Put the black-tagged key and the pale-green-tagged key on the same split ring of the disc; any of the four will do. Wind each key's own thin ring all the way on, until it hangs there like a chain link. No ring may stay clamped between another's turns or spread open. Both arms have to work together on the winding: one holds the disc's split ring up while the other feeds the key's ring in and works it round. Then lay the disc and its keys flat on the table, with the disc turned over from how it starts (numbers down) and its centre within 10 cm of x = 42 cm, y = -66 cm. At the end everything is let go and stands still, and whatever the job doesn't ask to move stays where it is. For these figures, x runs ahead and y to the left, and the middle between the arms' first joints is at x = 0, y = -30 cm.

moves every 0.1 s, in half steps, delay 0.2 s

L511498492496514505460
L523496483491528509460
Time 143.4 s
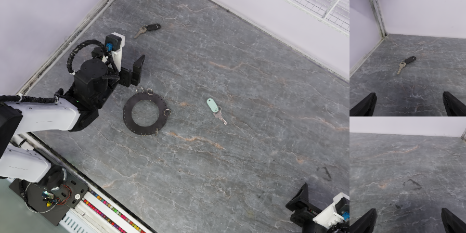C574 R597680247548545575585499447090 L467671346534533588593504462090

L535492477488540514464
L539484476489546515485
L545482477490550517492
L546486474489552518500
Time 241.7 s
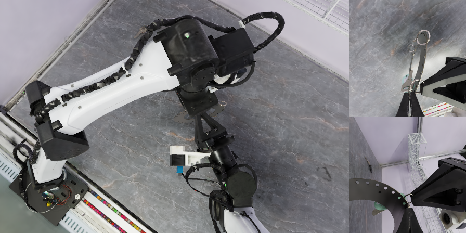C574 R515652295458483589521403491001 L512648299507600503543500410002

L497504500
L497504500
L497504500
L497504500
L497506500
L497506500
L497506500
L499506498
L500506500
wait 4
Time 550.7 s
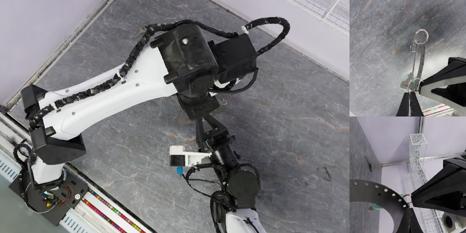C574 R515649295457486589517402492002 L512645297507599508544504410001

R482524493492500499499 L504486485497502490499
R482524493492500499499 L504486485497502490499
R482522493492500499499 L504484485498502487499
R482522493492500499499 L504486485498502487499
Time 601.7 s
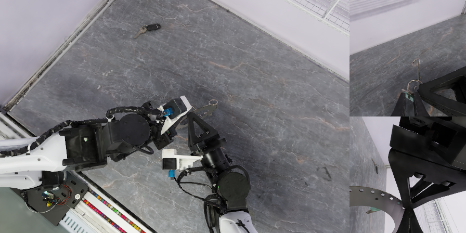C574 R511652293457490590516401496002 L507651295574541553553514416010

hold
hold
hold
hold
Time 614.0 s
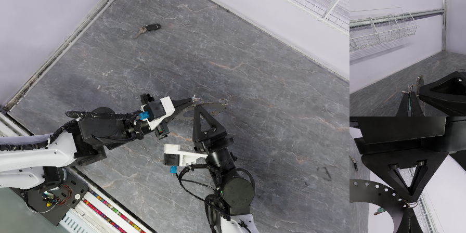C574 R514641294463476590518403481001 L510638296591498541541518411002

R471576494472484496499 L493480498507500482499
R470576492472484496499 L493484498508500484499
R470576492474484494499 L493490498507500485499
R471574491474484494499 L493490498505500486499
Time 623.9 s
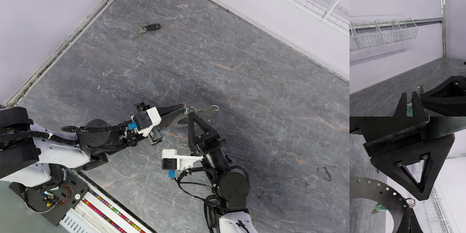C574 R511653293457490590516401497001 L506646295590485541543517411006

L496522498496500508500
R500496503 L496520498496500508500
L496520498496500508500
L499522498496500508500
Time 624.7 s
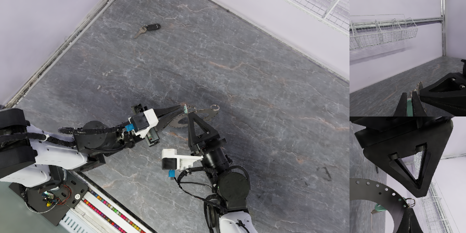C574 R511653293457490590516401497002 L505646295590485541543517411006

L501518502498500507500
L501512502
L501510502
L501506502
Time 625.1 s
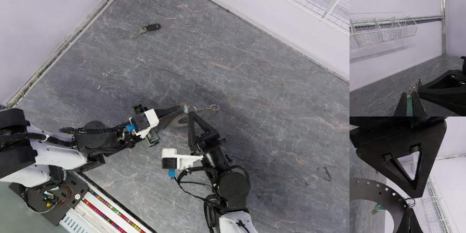C574 R511652293457490590516401497002 L505648295590487541543517411006

hold
hold
hold
hold
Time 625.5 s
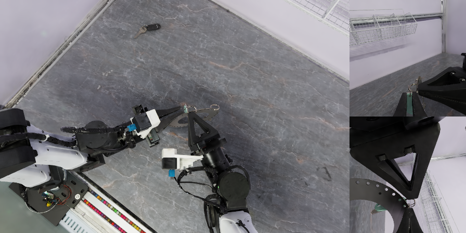C574 R511652293457490590516401497002 L505649295590489541543517411006

L500498500494498512500
L502496499486494525500
L500490500480492534500
L505496504477490539500
L508524507472488550500
L505544506469486560500
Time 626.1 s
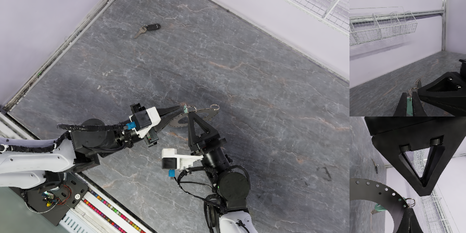C574 R511652293457490590516401497002 L504644294590496542542516411006

L501542504469486560500
L495530504471486556500
L491524504473486554500
L488520504472486553500
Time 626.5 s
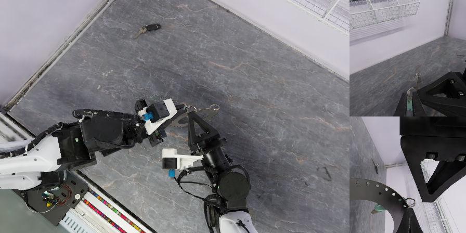C574 R511652293457490590516401497002 L507644294586522545543515411006

L488516504473486552500
L488520501473486552500
L487524499475486553500
L486520501476486552500
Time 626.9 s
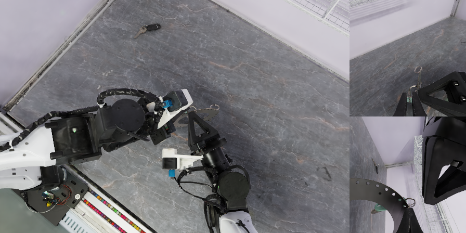C574 R511652293457490590516401497002 L508644295577546545544513411006

L484514502475486551500
L483512500477486549500
L480512500477486549500
L479512498477486549500
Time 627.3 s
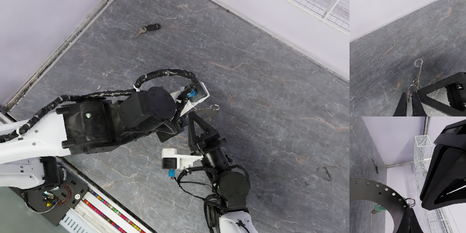C574 R511652293457490590516401497002 L509645296561567542546513412006

L477512499475486551500
L476512498475486551500
L471512494481490539500
L466512490487494527500
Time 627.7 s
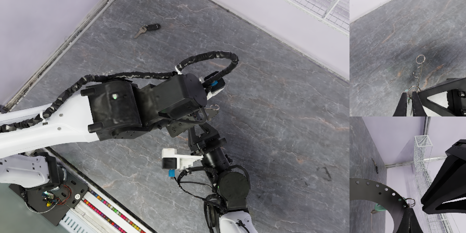C574 R511652293457490590516401497002 L511645297543583536548513413006

L465510489493496518500
L476502495495498511500
L486496498498498507500
L489494498
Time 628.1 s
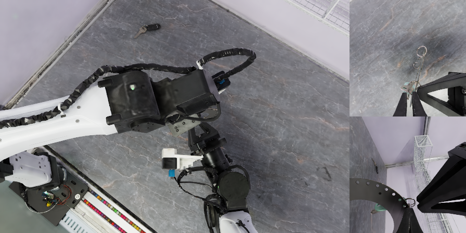C574 R511652293457490590516401497002 L509647296532589532548513414006

L493494500
L494498502
hold
hold
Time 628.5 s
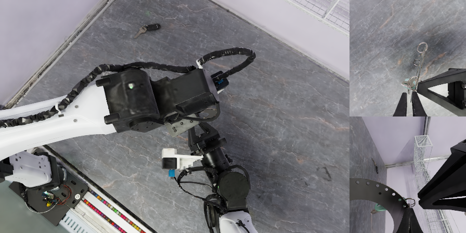C574 R511652293457490590516401497002 L508646295530590531549513414006

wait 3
L502502503
L504504505
L505506506
L506508505
L509508506
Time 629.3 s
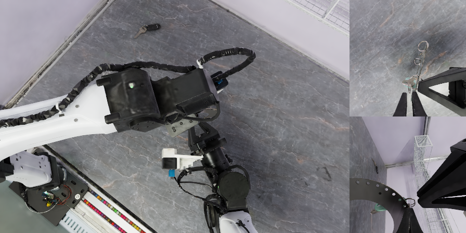C574 R511652293457490590516401497002 L507647295529591531549514414006

L509508506
L508506504
L505504504
L504504502
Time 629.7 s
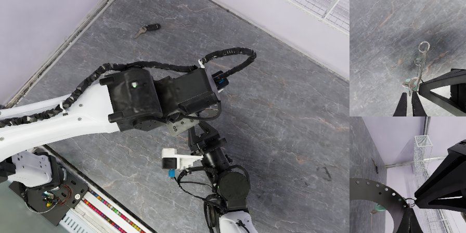C574 R511652293457490590516401497002 L508647296529591531549514414006

L504504502
L504504502
L504506502
L500506500
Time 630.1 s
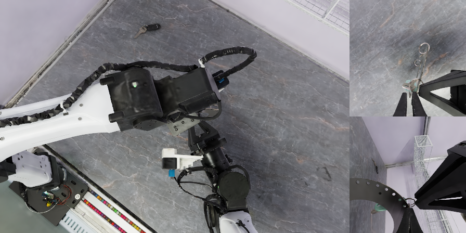C574 R511652293457490590516401497002 L508647296529591531549514414006

L497506500
L497506500
hold
hold
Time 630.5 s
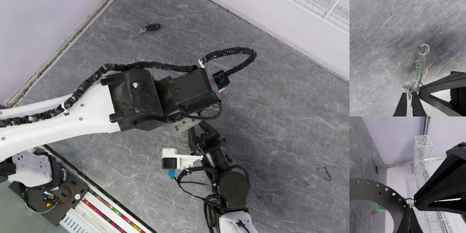C574 R511652293457490590516401497002 L509648296530590531549513414006

hold
L500502500
L500504500
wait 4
L500500500500500500494
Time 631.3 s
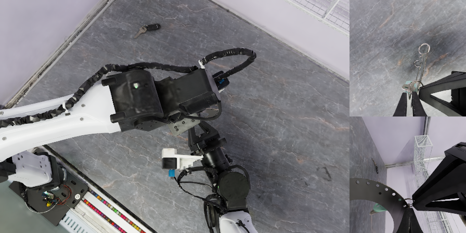C574 R511652293457490590516401497001 L509648296530590531549513414006

L500500500502500499494
hold
hold
L500496500
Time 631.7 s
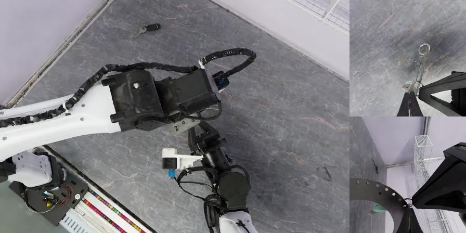C574 R511652293457490590516401497001 L509649296530590531549513414000

L500494500
L500496500
L500496500
L500496500
L500496500
L499496498
L499496498
L499496498
L498496501
L498496501
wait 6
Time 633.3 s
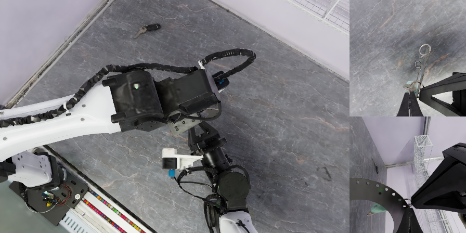C574 R511652293457490590516401497001 L509649297530590532549514414000

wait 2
L498496497
L496492495
L496490495498500501514
L495490496498500501508
L498490497498500501505
L499490498
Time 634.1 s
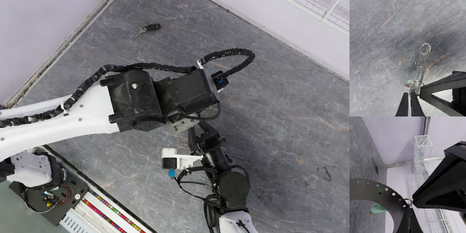C574 R511652293457490590516401497002 L508648297530590532549514414006

L502490499
L503490500
L503490500
L503494500
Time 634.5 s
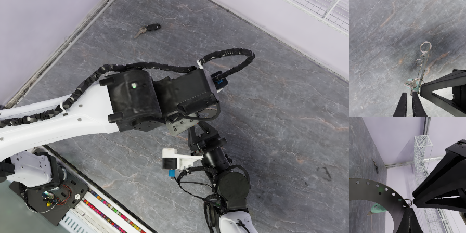C574 R511652293457490590516401497002 L508648296529590532549514414006

hold
L500504497
hold
hold
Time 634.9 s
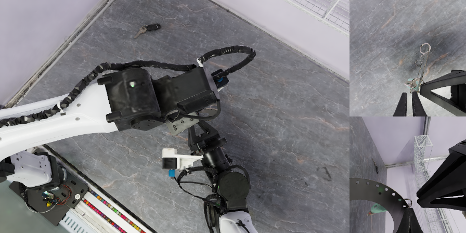C574 R511652293457490590516401497002 L508647296530590532549514414006

hold
L498502497508502487500
L495502494514504475500
L491502494521506465500
L502492499527506456500
L515488504531506450500
